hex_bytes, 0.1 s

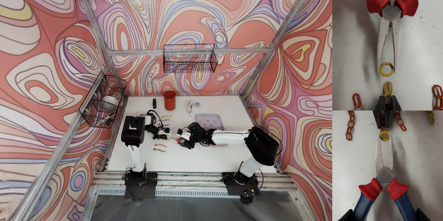R 92 832 385, -57 80 21, 35 0 94, 67. L -37 863 429, 68 71 -18, -26 0 -97, 8. Camera 880, -3 78 63, 100 4 0

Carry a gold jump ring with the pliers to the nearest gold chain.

8068017FA800800800588800800800800800800EEB
